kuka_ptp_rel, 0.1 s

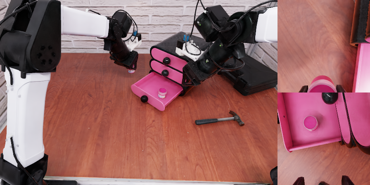R joints 28 85 68 -46 -3 -8, 314 -128 152, 36 25 -90, 60 -80 1, 44. L joints -23 121 97 -36 5 9, 479 86 95, 42 -27 -87, -54 -84 -1, 32. Camera -128 33 502, 73 2 -68, 2 -100 -1

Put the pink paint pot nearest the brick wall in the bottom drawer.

L: PTP_REL {A1 -1.51, A2 -1.73, A3 -2.35, A4 0.72, A5 -0.69, A6 -0.93}
L: GRIP(21.5)
